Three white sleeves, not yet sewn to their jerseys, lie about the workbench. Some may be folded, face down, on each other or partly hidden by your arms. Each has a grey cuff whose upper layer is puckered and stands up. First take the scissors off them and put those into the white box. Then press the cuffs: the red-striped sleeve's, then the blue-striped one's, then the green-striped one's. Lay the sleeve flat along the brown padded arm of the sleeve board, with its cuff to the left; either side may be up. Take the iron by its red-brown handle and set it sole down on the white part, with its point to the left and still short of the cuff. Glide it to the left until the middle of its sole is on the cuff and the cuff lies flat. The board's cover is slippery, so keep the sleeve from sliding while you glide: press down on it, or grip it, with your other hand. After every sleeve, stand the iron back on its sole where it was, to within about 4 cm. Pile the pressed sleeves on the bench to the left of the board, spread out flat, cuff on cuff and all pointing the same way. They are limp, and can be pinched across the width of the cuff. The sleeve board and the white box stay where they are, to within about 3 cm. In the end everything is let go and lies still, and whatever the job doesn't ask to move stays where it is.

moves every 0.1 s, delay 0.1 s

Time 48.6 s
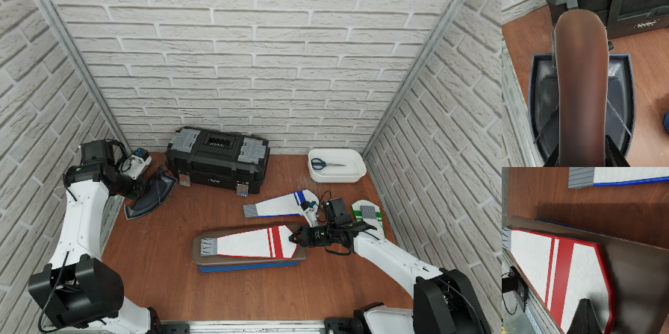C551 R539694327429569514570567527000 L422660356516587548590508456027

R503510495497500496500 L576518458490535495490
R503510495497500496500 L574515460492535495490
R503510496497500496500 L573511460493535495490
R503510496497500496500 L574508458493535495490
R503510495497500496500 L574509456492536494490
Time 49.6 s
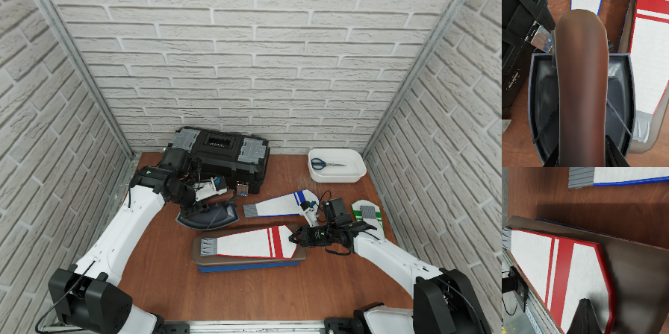C551 R539694327429569514570567527000 L472663342539589523530511405027

R503510496497500496500 L555516462487519496490
R503510495497500496500 L549520464486512497490
R503510495497500496500 L546522465487507498490
R503510496497500496500 L545524467487503498490
R503510495497500496500 L544526469488501499490
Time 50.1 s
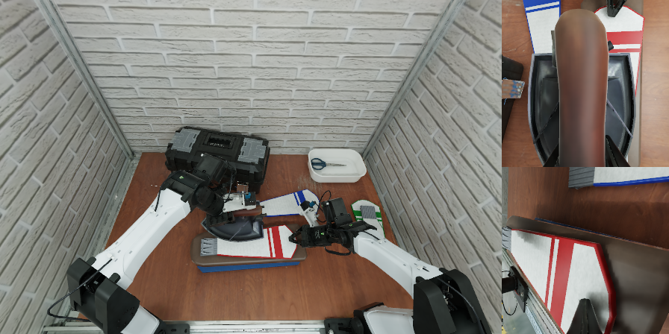C551 R539694327429569514569567527000 L493663333545588513509510401027

R503510495497500496500 L538530472488499500490
R503510496497500496500 L532534475488498502490
R503510496497500496500 L518533481488497503490
R503510495497500496500 L506531486489497504490
R503510495497500496500 L498527489491498504490
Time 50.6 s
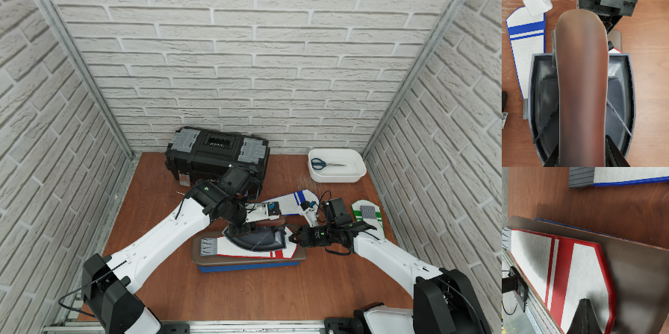C551 R539694327429569514569567527000 L509665326549587509507506400027

R503510495497500496500 L495524491492498504490
R503510495497500496500 L496523490492499504490
R503510496497500496500 L496522490492500504490
R503510495497500496500 L496520489492500504490
R503510495497500496500 L497515490493501503490
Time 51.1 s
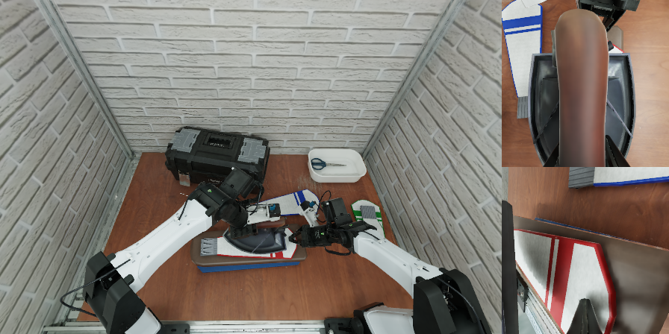C551 R539694327429569514569567527000 L508668326547588508509505401027

R503510495497500496500 L498509492495501502490
R503510495497500496500 L499503494497501500490
R503510496497500496500 L500500494
R503510496497500496500 L500499494
R503510495497500496500 L500499495
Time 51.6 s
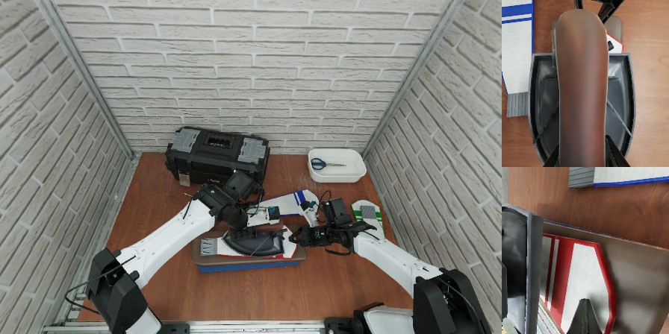C551 R539694327429569514569567527000 L508672325545589506509502400027

R503510495497500496500 L500498496
R503510495497500496500 L500498496
R503510496497500496500 L499498496
R503510495497500496500 L499498497
R503510495497500496500 L498499498
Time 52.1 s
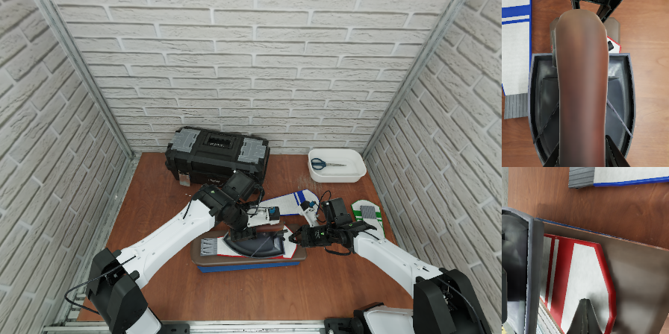C551 R539694327429569514569567527000 L508672324546589504509501400027

R503510495497500496500 L498499498
R503510495497500496500 L499498499
R503510496497500496500 L499498499
R503510496497500496500 L500498499
R503510495497500496500 L500498499
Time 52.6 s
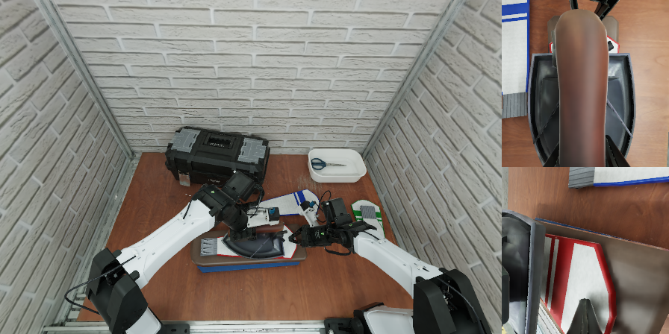C551 R539694327429569514569567527000 L508672324545589504509500400027

R503510495497500496500 L500498500
R503510495497500496500 L500498500
R503510495497500496500 L500498500
R503510495497500496500 L500498500
R503510495497500496500 L500503500
R503510495497500496500 L500509500
R503510495497500496500 L500513500
R503510495497500496500 L501514502
R503510495497500496500 L503512504
R503510495497500496500 L505510507504500497490
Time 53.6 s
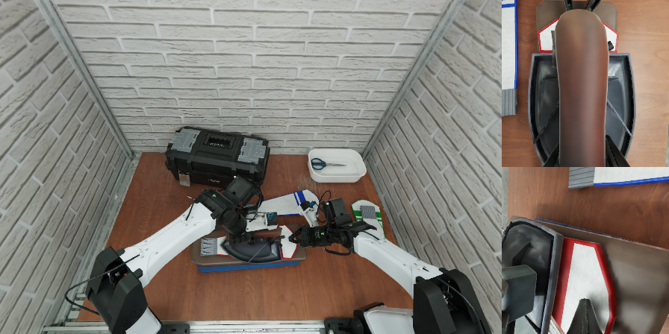C551 R539694327429569514569567527000 L506678322543590501509497400027

R503510495497500496500 L506511508504500497490
R503510496497500496500 L505515507503500498490
R503510495497500496500 L505513506
R503510495497500496500 L504512506
R503510496497500496500 L494511505
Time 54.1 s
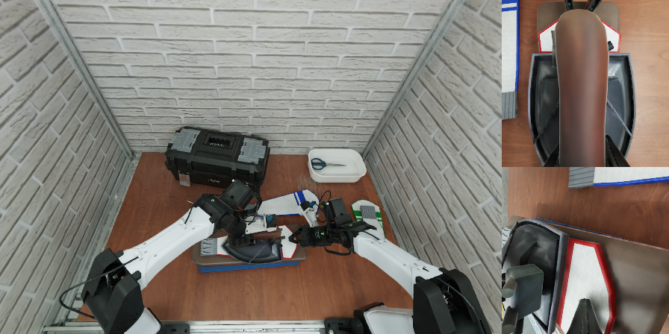C551 R539694327429569514569567527000 L507679322546589503508499400027

R503510496497500496500 L485511504
R503510495497500496500 L475511503500500502490
R503510495497500496500 L466511501499500504490
R503510495497500496500 L458513500498499506490
R503510496497500496500 L455513498498499507490
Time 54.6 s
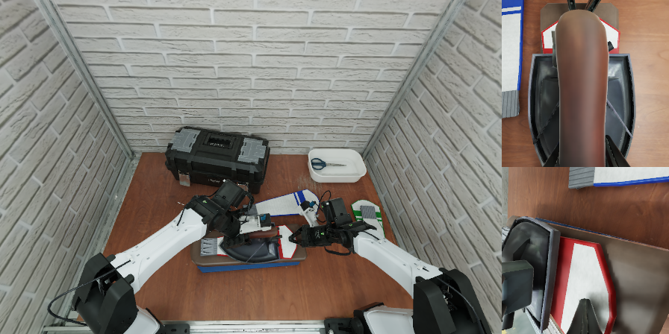C551 R539694327429569514569567527000 L501679323550586504509500400027

R503510495497500496500 L455512495497500507490
R503510495497500496500 L458511492497502507490
R503510495497500496500 L457513490496502507490
R503510495497500496500 L457513488495502507490
R503510495497500496500 L458512487494503506490
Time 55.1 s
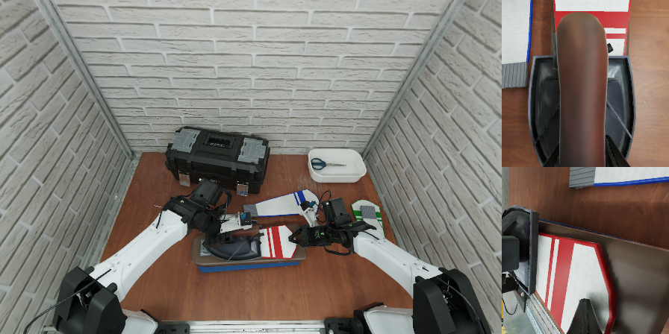C551 R539694327428568514569567527000 L489679324549587507511502401027

R504510495497501496500 L458512486494503506490
R504510495497501496500 L460512485493504506490
R504510495497500496500 L461512484493504505490
R504510495497500496500 L463512482492504505490
R504510495497501496500 L464512481491504505490
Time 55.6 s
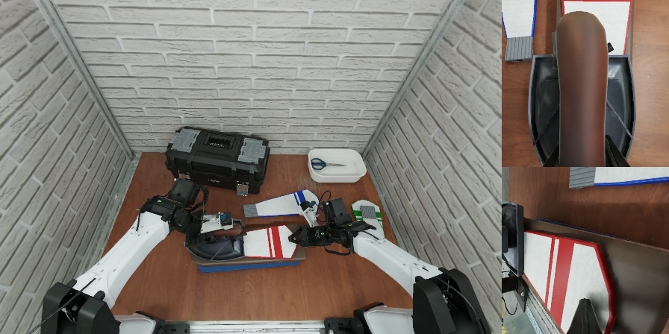C551 R539694327428568514569567527000 L474679324547588509512504401027

R503510495497501496500 L475512481491505504490
R504510495497500496500 L485513481490505504490
R504510495497501496500 L494513481490505503490
R504510495497501496500 L496513481489504503490
R504510495497501496500 L495513480489503503490
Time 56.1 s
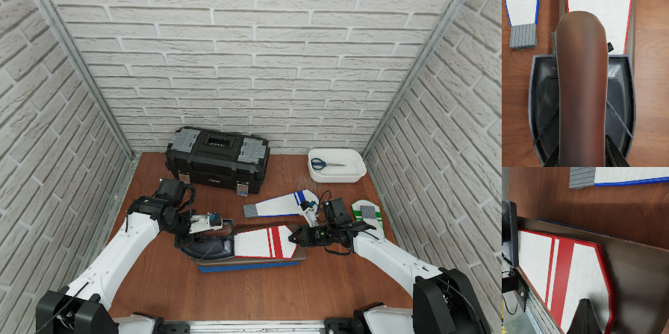C551 R539694327428568514569567527000 L468679324546588510511506401027

R504510495497500496500 L495513480489503503490
R504510495497501496500 L495513480488503503490
R504510495497501496500 L495513480488502503490
R504510495497500496500 L495513481488501503490
R504510495497501496500 L496513481488501503490
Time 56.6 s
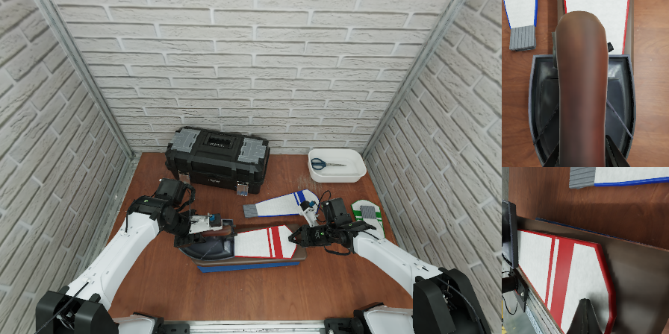C551 R539694327428568514569567527000 L468679324547588510509506401027

R504510495497501496500 L496512483489500503490
R504510495497501496500 L496511484490500504490
R504510495497501496500 L495510485491500504490
R504510495497500496500 L496510485491500504490
R504510495497501496500 L496510485491500504490
R504510495497500496500 L496509485492501504490
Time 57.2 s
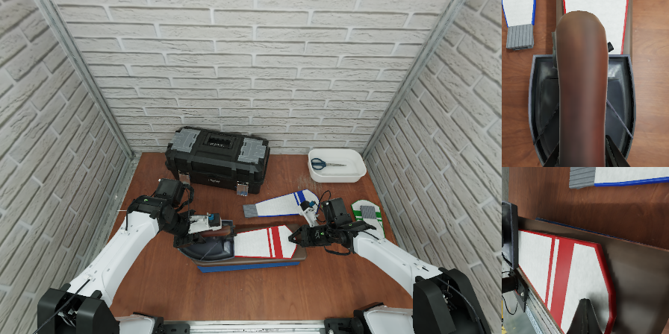C551 R539694327428568514569567527000 L468679324548587508510504401027

R504510495497501496500 L496509485492501504490
R504510495497501496500 L496508485492501504490
R504510495497501496500 L496508485492501504490
R504510495497501496500 L496508485492501504490
R504510495497500496500 L496508485493501504490
R504510496497501496500 L497508485493501504490
R504510495497501496500 L497508485493501504490
R504510495497501496500 L496508485493501504490
R504510496497501496500 L497508485493501504490
R504510496497501496500 L496498485493501504490
R504510495497501496500 L496488485493501504490
R504510495497500496500 L496471485493501504490
R504510496497501496500 L497455487495501504490
R504510495497501496500 L492435497499496501490
R504510495497501496500 L488419511504491498490
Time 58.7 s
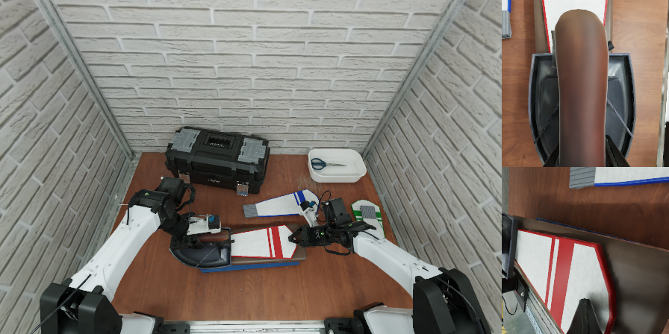C551 R539694327428568514569567527000 L465676317541591495507491401027

R504510495497501496500 L475430530510480495490
R504510495497501496500 L461450542514472494490
R504510495497501496500 L450473545512466495490
R504510495497501496500 L446483544510464496490
R504510495497501496500 L448482546511465496490
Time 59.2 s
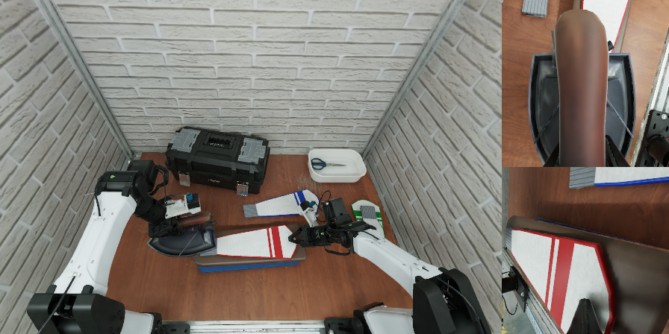C551 R539694327428568514569567527000 L448663324540592504535489407027

R504510495497501496500 L448479550514464497490
R504510495497501496500 L446476555517464499490
R504510495497501496500 L443473559519463500490
R504510495497501496500 L440471561520463502490
R504510495497501496500 L437470561520462503490
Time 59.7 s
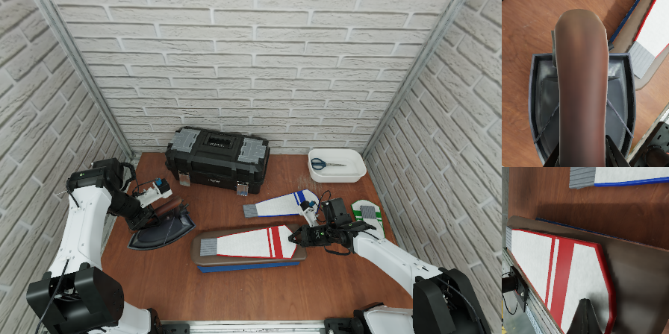C551 R539694327428568514569567527000 L430666332537592514567485427027

R504510495497501496500 L435468562521462504490
R504510495497501496500 L433466562521461506490
R504510495497501496500 L430465564522461507490
R504510495497501496500 L427463567522460509490
R504510495497501496500 L432465572523464510490
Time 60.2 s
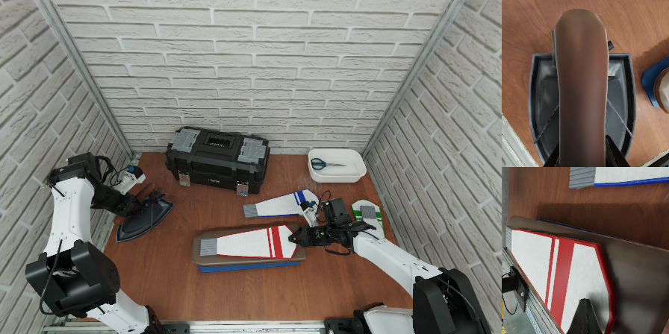C551 R539694327428568514569567527000 L411670344526593524591485460027

R504510495497501496500 L436467577524468511490
R504510495497501496500 L447469580525475512490
R504510495497501496500 L455469582526480512490
R504510495497501496500 L463469582527485513490
R504510495497501496500 L469467584527489513490
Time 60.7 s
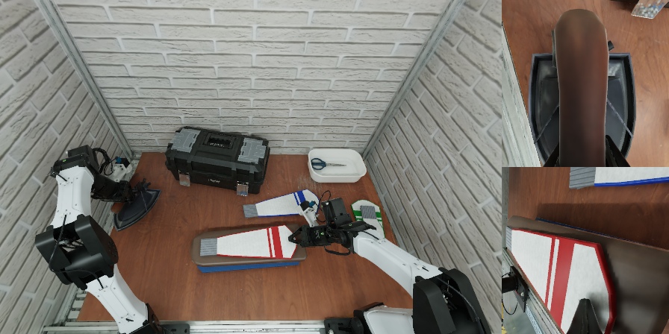C551 R539694327428568514569567527000 L396681361517595526598486488027

R504510495497501496500 L474462582528492513490
R504510495497501496500 L475457580529493513490
R504510495497501496500 L475447565529493513490
R504510495497501496500 L474438551529492513490
R504510495497501496500 L473432542529492513490
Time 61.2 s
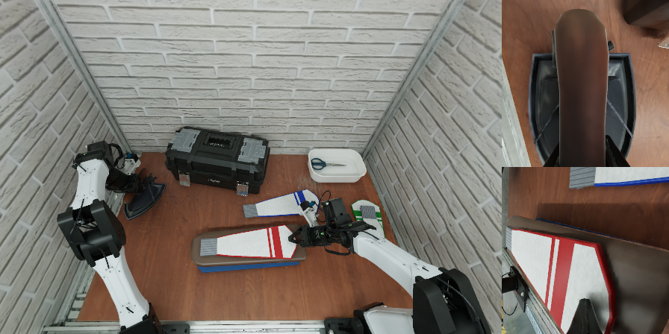C551 R539694327428568514569567527000 L396691374517595525598486488027

R504510495497501496500 L473430539528492513490
R504510495497501496500 L473430539528492513490
R504510495497501496500 L473430539528493513490
R504510495497501496500 L475432539528494513490
R504510495497501496500 L479438536526496512490
